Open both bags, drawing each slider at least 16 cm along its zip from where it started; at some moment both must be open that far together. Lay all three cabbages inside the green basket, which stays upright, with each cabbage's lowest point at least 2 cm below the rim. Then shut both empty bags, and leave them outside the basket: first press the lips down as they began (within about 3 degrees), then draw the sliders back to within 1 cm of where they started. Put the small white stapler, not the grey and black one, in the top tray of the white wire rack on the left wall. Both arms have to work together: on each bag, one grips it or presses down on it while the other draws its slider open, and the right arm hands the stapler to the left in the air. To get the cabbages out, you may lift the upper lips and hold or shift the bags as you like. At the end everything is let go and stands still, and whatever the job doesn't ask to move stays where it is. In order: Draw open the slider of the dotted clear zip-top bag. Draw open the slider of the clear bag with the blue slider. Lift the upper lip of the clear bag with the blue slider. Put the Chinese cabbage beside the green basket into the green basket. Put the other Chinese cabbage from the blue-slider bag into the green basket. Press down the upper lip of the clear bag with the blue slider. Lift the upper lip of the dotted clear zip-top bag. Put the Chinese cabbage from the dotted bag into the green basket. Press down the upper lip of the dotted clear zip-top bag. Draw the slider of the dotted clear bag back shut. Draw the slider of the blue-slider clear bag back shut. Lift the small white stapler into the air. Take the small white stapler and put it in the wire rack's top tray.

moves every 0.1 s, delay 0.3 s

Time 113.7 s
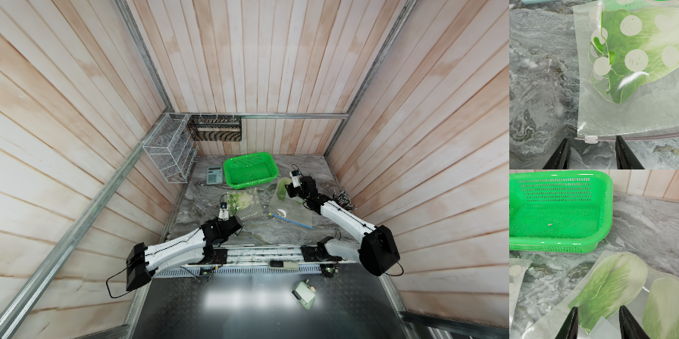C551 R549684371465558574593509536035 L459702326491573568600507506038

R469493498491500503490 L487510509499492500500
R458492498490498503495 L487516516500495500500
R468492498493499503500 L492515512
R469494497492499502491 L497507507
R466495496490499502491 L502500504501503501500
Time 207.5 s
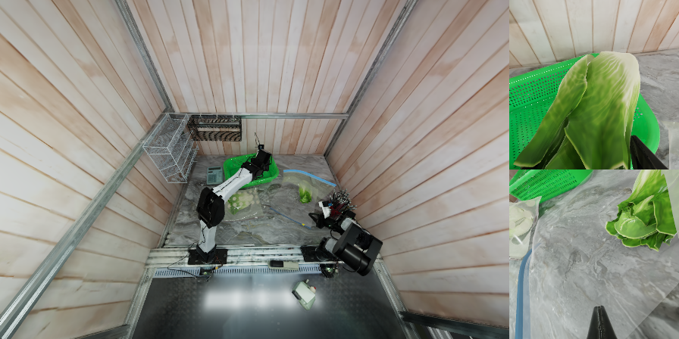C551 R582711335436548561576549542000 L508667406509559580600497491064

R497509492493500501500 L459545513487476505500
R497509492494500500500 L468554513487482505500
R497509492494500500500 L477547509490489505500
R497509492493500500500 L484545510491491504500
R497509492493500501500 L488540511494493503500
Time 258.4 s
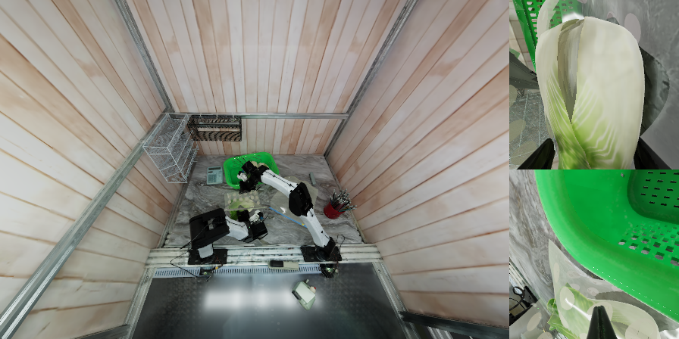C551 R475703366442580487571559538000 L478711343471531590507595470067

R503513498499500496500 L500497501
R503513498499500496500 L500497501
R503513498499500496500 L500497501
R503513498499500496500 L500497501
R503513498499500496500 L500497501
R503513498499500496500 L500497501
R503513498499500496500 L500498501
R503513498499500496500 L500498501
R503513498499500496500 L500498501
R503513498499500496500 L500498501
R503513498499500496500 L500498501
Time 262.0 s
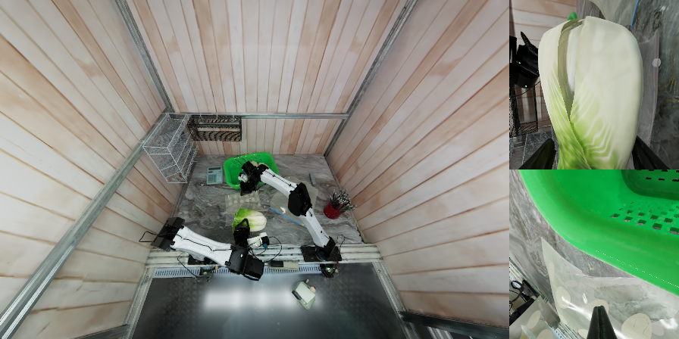C551 R479702362449583480576555534000 L490675310517541590510590457066

R538443534528504511500 L486491526492489494500
R516446538528502514500 L492495516493494495500
R513448539529501515500 L497494516493495493500
R516450540529501514500 L498493519493494491500
R527451537529502513500 L497491526492491488500
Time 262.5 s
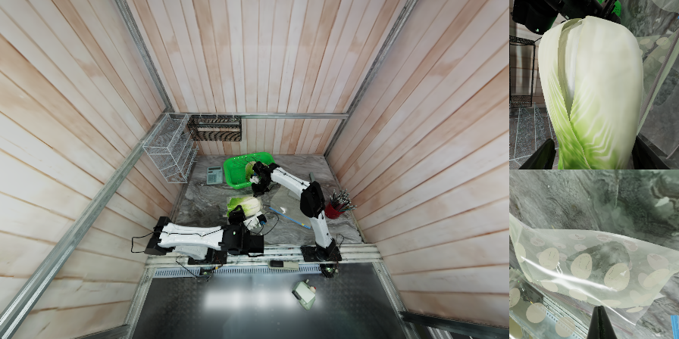C551 R502698357459589482583545533000 L483664323501546589531584456066

R516448539528502513500 L500492517493495490500
R517446540530502514500 L503493517494496488500
R519448540531502513500 L503495519494496487500
R528451535530502511500 L500495527493492485500
R518450537529502512500 L503494519495496487500
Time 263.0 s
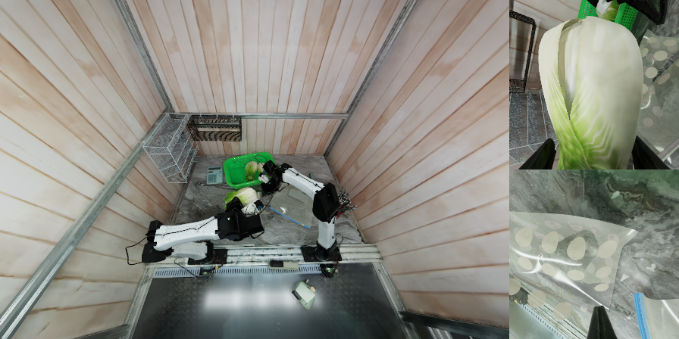C551 R513695360458590492583542536000 L481661331495549587543579457066

R519448540530502512500 L507495520495497486500
R522450539531502511500 L509499523495496486500
R531450537531502510500 L506499530494493484500
R522450537529502510500 L509499522495497486500
R507452537527501510500 L511501526495496484500
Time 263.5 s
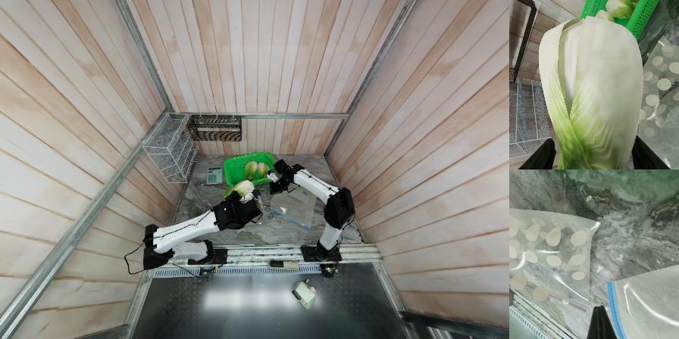C551 R526692359458591501584538539000 L477660341489554584558572461066

R495457535524500509500 L510503532495495482500
R491461532522500509500 L509503533496494483500
R492461531521500509500 L510504536496493481500
R491461531521500509500 L512503538497493479500
R492463530520501509500 L512501536498493479500
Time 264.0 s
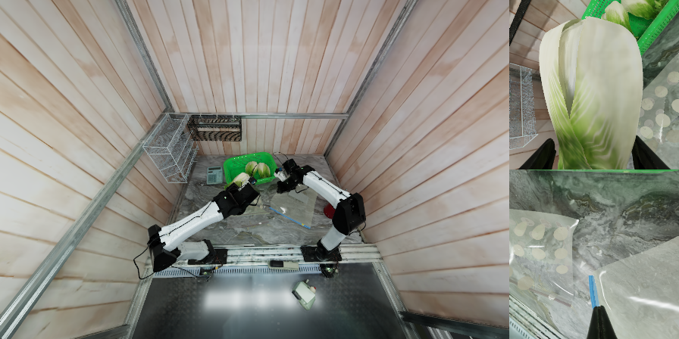C551 R534690361458590508584536540000 L475662351484559579570563467066

R492467527518501508500 L512501538498492478500
R492476523514501507500 L512502540498492477500
R494486518509501505500 L512500537498492479500
R496495512505501503500 L511501539498491478500
R498499507 L511502540498491478500
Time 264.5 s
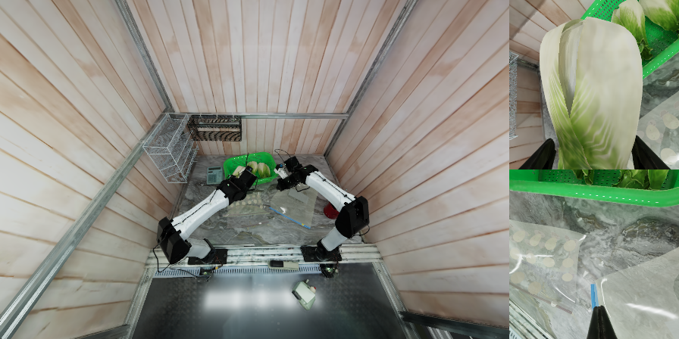C551 R532681366453586520582534546000 L474665366481566573584549477066

R498501503 L509501537499492479500
R499502501 L507505538498491479500
R500503499 L508507539498490478500
R500503499 L509505535498491480500
R500503499 L507512533496491481500
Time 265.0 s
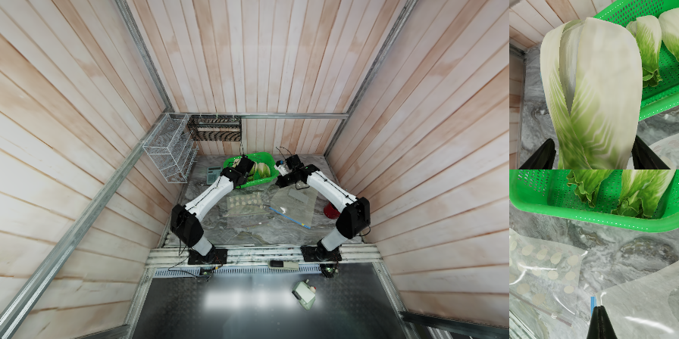C551 R531679369450583526581534547000 L473668381481571567594534491066

R500503498 L505518531494492481500
R500503499 L505518528494493483500
R500503499 L503524527492493484500
R500503499 L503528525491493485500
R500503499 L504527523492494485500
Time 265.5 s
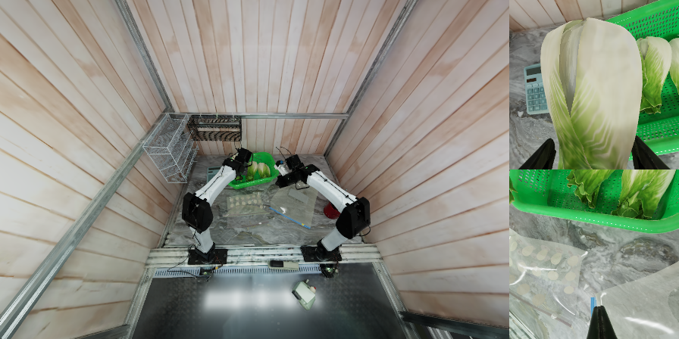C551 R531679369450583526581534548000 L472674395482577561598518506066

R500503499 L503532520490494486500
R500503499 L503536518489494486500
R500502498 L505529514491496487500
R501501498 L506533508489497489500
L507533502488498490500
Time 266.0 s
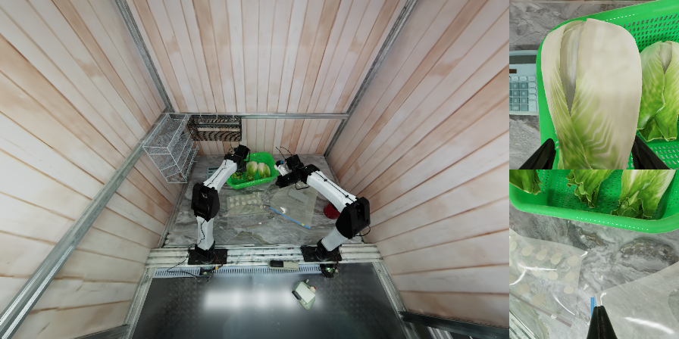C551 R531680369451583525581534547000 L470684404484584552598510515066

L509531502489498490500
L507530500489498491500
L506525499491499492500
L506519500492499492500
L506515500494499492500
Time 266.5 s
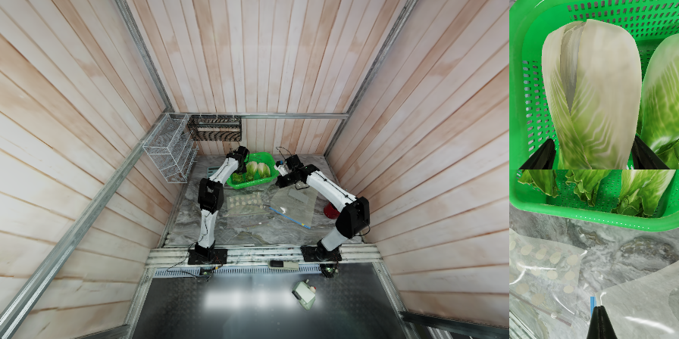C551 R531680369451584525581534547000 L469698407486591539598506521066

L506510501495500493500
L506510499495500493500
L506510499495500493500
L505512499495500493500
L505513499495500494500
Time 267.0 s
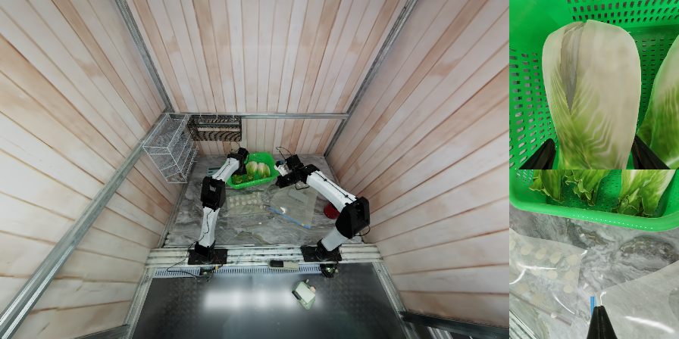C551 R531680369451584525581534547000 L470704407487593533597506523066

L505513500495500494500
L506509500496500494519
L506506500497500494519
L505504499497500494512
L505505498497500494500
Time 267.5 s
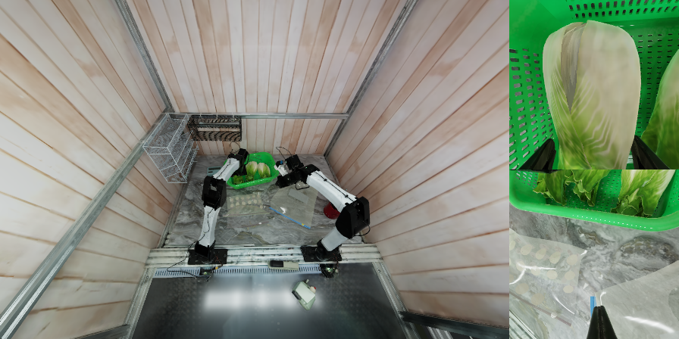C551 R531680369451584525581534547000 L470707407487594530597506524069

L505506497496501494500
L504506497496501494500
L504506497497501495500
L503505498497501497500
L503504498
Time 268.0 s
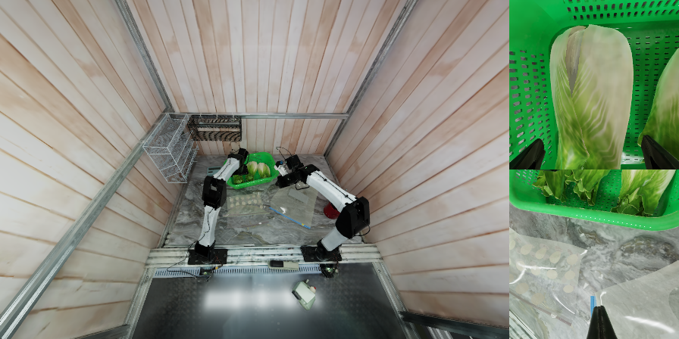C551 R531680369451584524581534547000 L470706407488595530597504524084

L502503498
hold
hold
hold
L501485497
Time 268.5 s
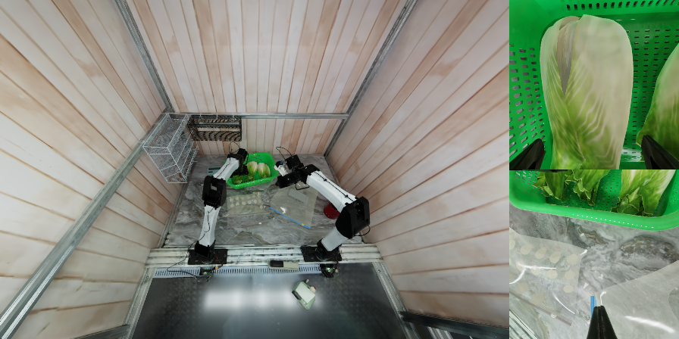C551 R531680369451584524581534547000 L471708407492596527597501524084

L501470495
L502462495
L503457490
L503458483
L502463481
L502463473503502501495
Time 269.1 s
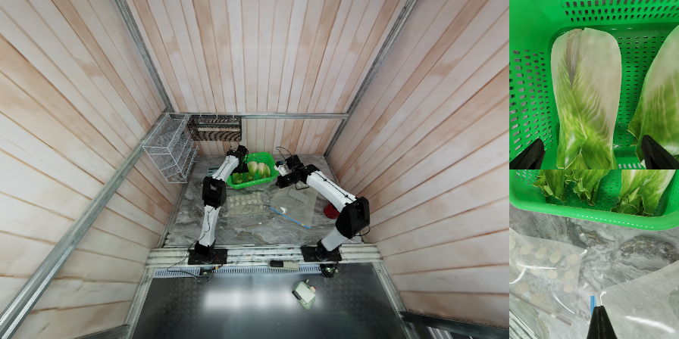C551 R531680369451584524581534547000 L471700407492595529597501524084

L505466464506506502495
L506465458509508502494
L509459464515510501494
L508461469518511500494
L506470467516511501494
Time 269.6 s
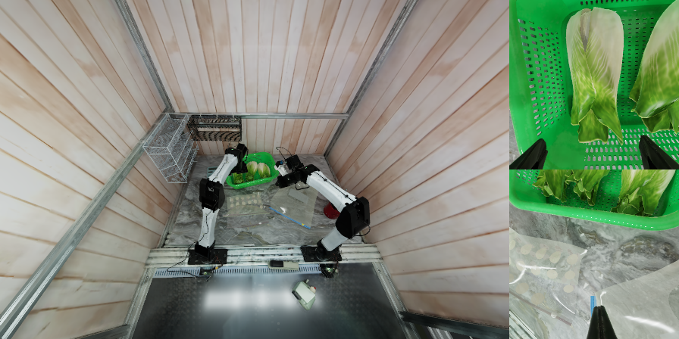C551 R532680369451584525581534547000 L471692397492597525598503521080

L504478481513508501494
L505481480513508501494
L505483476513509500494
L504484464512511501494
L505479475512509500494
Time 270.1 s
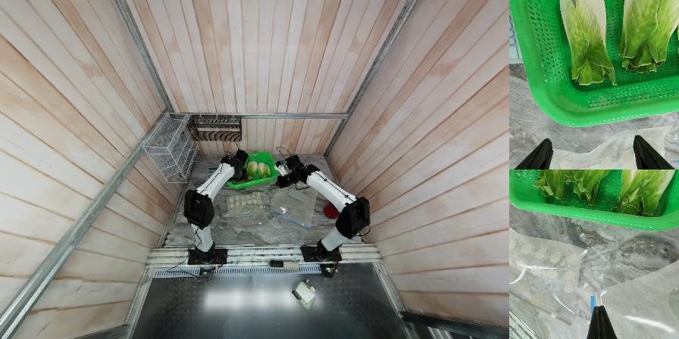C551 R532680369451584525581534547000 L474683381496594535600500509069

L505478477513509500494
L504484474512509500494
L504489463511511501494
L504486473510509500494
L505488475509508500494
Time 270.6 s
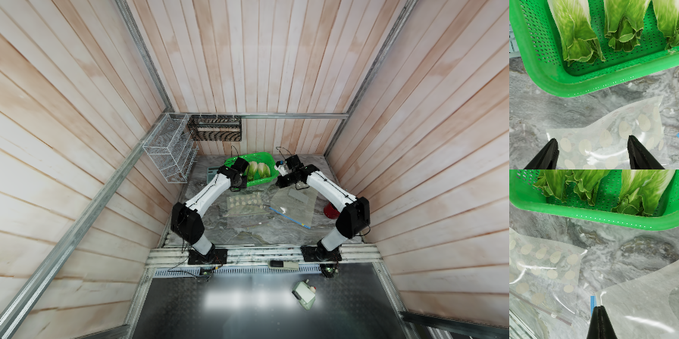C551 R532680369451584525581534547000 L475681367502591542600500496058

L506494474506507500494
L505501468504506501494
L508504464502506501494
L507506463501505501494
L505508467500503501494
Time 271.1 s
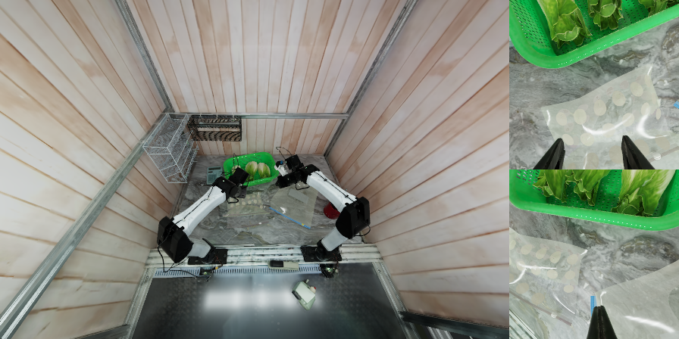C551 R532680369451584525581534547000 L479680353508589545598500483048

L502516469501501501494
L501521471502498500494
L499517480503497500494
L501517485505496498494
L503520488507496497494
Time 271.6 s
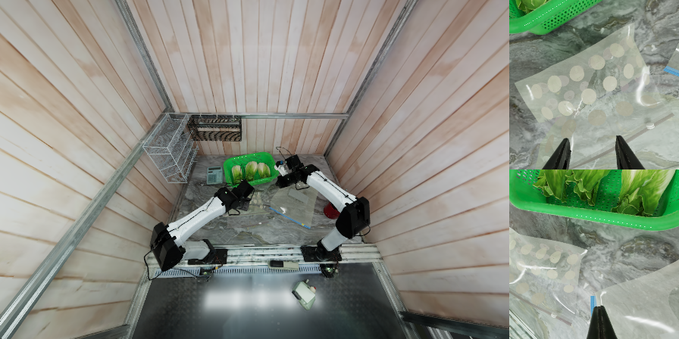C551 R532680369451584525581534547000 L482687338509591540597502474037

L502516491507496497494
L503519495506497497494
L504521501507496496494
L502527503507497496494
L501527506506497497494
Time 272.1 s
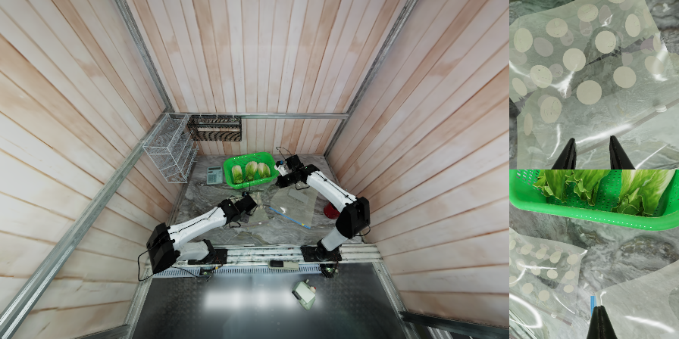C551 R532680369451584525581534547000 L483697329508592539596503473027

L504523510507498496494
L505523512507498496494
R485503496497500499500 L505515510506499497494
R471506492494500498500 L504505509506499497494
R460509490492500497500 L501502507505499498495
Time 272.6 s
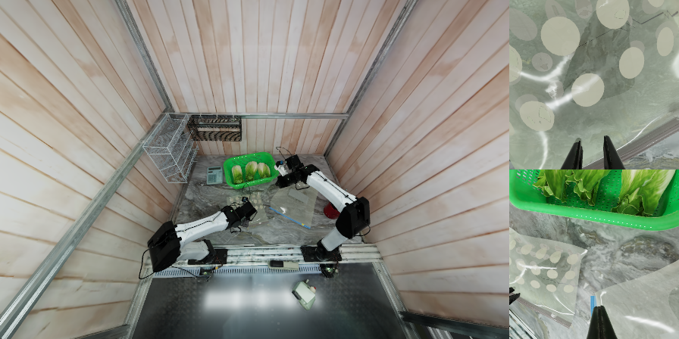C551 R532680369451584525581534547000 L482709328508592540597503475018

R466510494493500497500 L499501505504499499495
R469514495493502496500 L498492501504499500495
R469514495492504495500 L497484498503499500495
R462513495492504495500 L497477496503499500500
R467512495493502496500 L498476497503498499500
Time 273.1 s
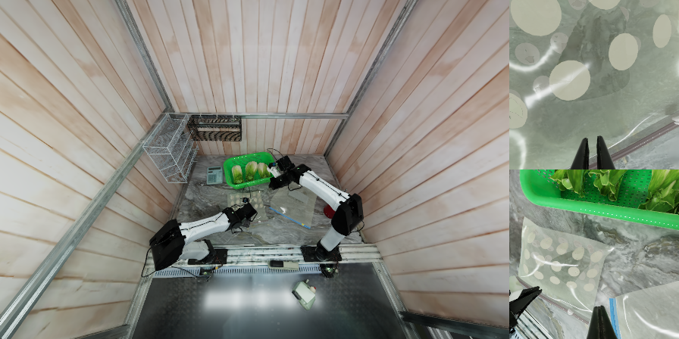C551 R520681364450585517580537547000 L484711330510590542597501475004

R469514493493503495500 L506478496505496499508
R469514493492503495500 L509483493506494501508
R461514493491503495500 L513485491506492502507
R468514493493502495500 L508488496505492501500
R469517491492502494500 L511492496507489502510
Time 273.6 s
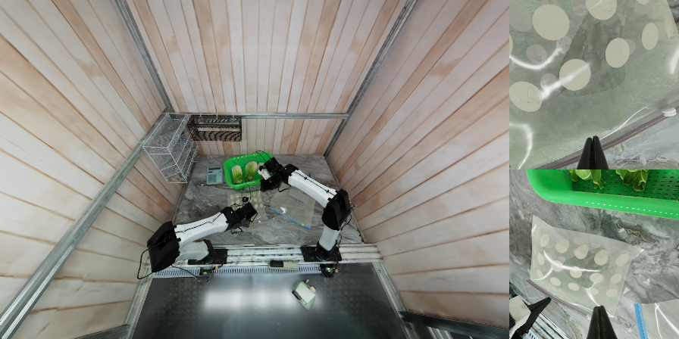C551 R506684361453587511582539542000 L485706327509590543597501476005

R469517490491503494500 L516495494509486502510
R461517490491503494500 L524497492510485503506
R470517490493502494500 L518496496509486501500
R474524489492502494500 L519495497511483501511
R476529490492502494500 L523494494513481501511
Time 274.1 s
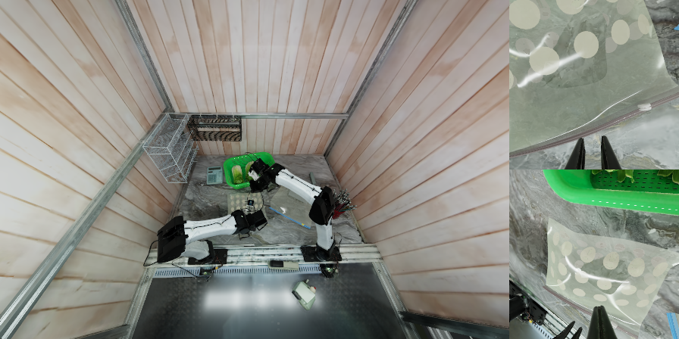C551 R491686358454589504582541539000 L494706323502588548598507483015

R477528493493502495500 L523495493512483502506
R484536492495501495500 L521498494513483502510
R494538493496500496500 L514498498513482503509
R498535496498500497500 L511498501512484503505
R498528499 L502500506509489503500
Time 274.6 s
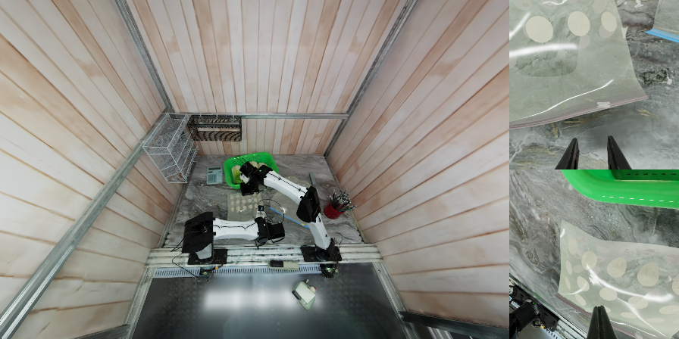C551 R481692355457590498584541535000 L507708318493583555600509500029

R496517501 L493500509507494502500
R497514500 L490500512506497502500
R501515498 L491501513505498503500
R503515496 L491503513505499503500
R504516495498500497500 L492504512504500503500
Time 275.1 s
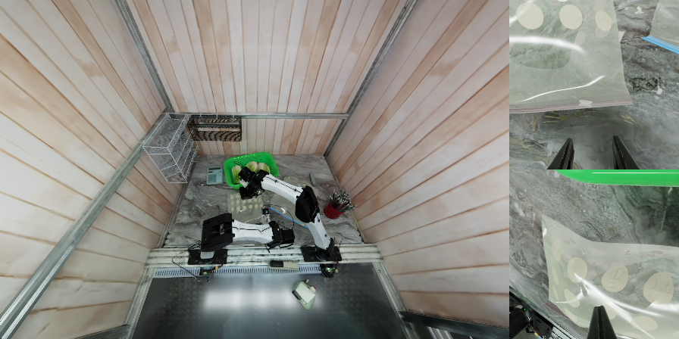C551 R481700355457590497585541534000 L511710319485579559599509513034

R505517495498500496500 L492505511504500504500
R506518495497500496500 L492505511503501504500
R506519494497500495500 L493503509503501504500
R506519494497500495500 L493501507503501504500
R507518494497500494500 L493500505503501504500
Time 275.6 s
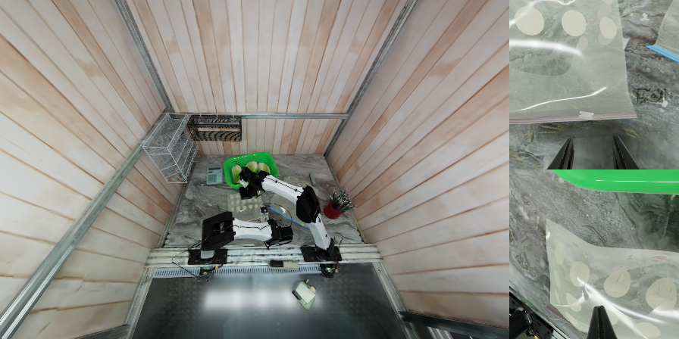C551 R481700355455589499584542535000 L510712322484579560598508516034

R507518494497500494500 L493499504503501504500
R507518494497500494500 L492499504503501505500
R507518494497500494500 L492499504503501505500
R507518494497500494500 L492499503503501505500
R507518494497500494500 L493500502502501504500
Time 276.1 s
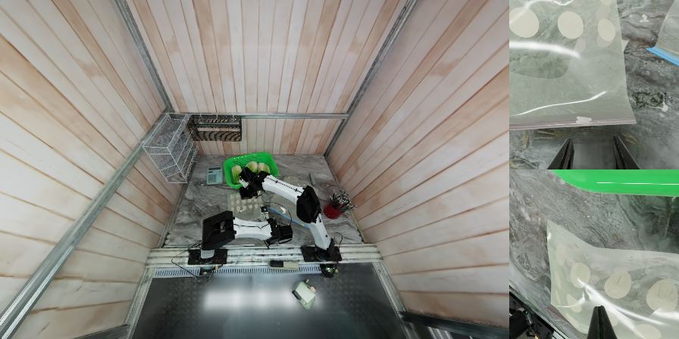C551 R480700355455589499583543535000 L510712323485579560599507515034

R506517494497500494500 L495500501501500503500
R506517494497500494500 L497500500
R506517494497500494500
R506517494497500495500
R505516495497500495500
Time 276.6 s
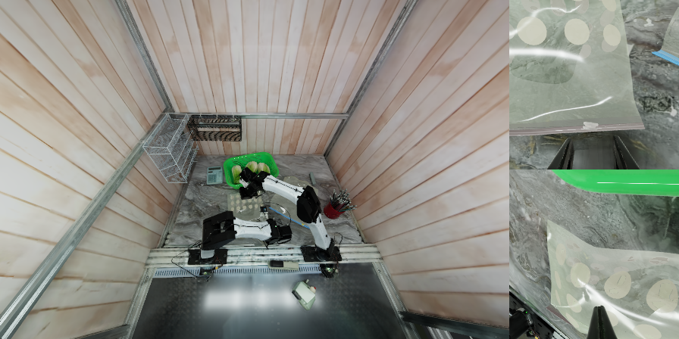C551 R480700355454589499583543535000 L508712324482576562598511515034

R505517494497500494500
R505517494497499494500
R505517494497499494500 L502499500
R505517494497499494500 L502499500
R505517494497500494500
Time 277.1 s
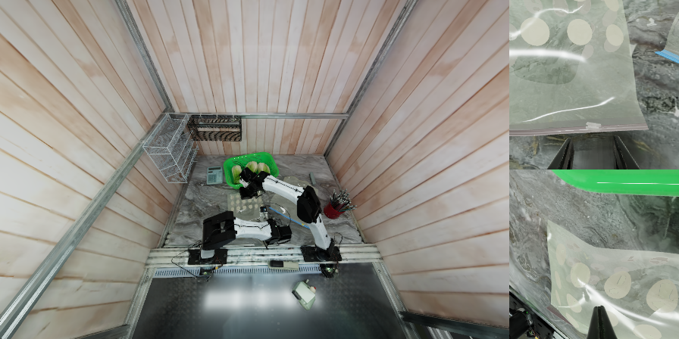C551 R480700355454589499583543534000 L508712324481576562598512515034

R505517494497500494500 L502499500
R505517494497500494500 L500504503
R505517494497499494500 L499509505
R505516494497499494500 L498512506
R505516494497499494500 L497514505
R505516494497500494500 L498511503
R505516494497500494500 L500510502
R505516494497500494500 L500511501
R505516494497499494500 L499513500
R505516495497499495500 L499514500
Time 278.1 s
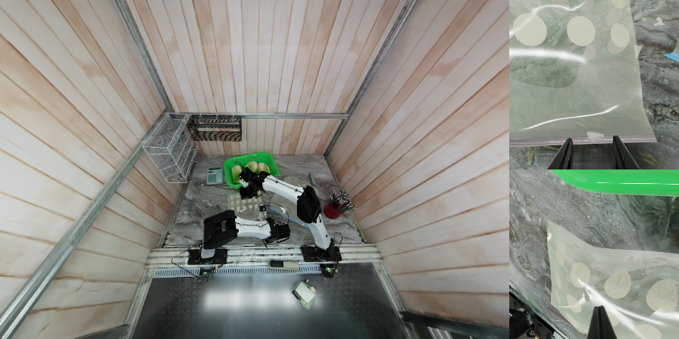C551 R480700355454589499583543534000 L507715326481576562598511516034

R505516495497499495500 L499510500
R505515495497500495500 L500507500500501499495
R505516495497500495500 L499504500500501499495
R505516495497499495500 L499503500500501500494
R505516495497499495500 L499503500500501500494
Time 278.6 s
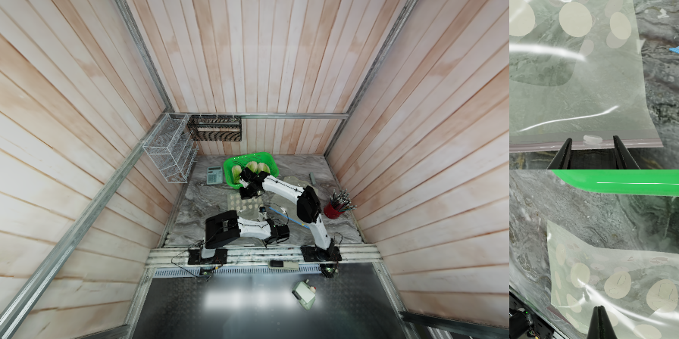C551 R480700355454589499583543534000 L507718326481576562598511516033

R505516495497499495500 L499502500500501500494
R505515495497499495500 L499502500500501500494
R505516495497499495500 L500501500500500500494
R505516495497499495500 L500500500500500500494
R505516495497499495500 L500499500500500500494
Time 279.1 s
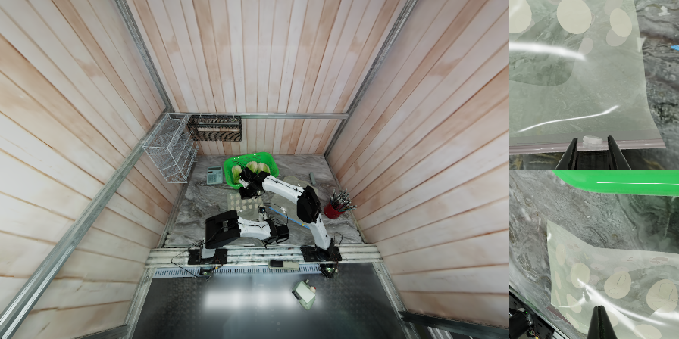C551 R480700355454589499583543534000 L507719326482576562598511515022

R505516495497499495500 L500499500500500500494
R505516495497499495500 L500499500500500500494
R505516495497499495500 L500499500500500500494
R505516495497499495500 L500499500500500500495
R505516495497499495500 L500499500500500500507
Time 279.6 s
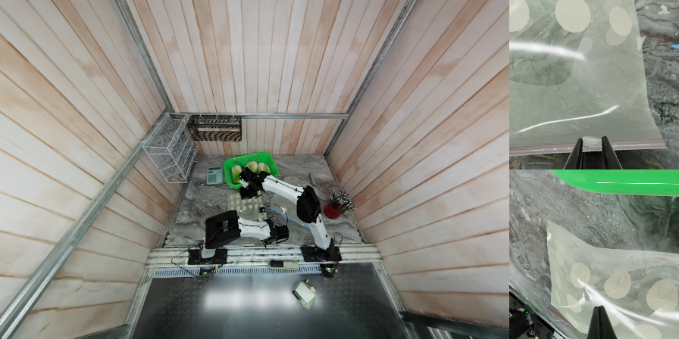C551 R480700355454589499583543534000 L507719326482577562598511515015

R505516495497499495500
R505516495497499495500
R505515495497499495500
R505516495497499495500
R505516495497500495500
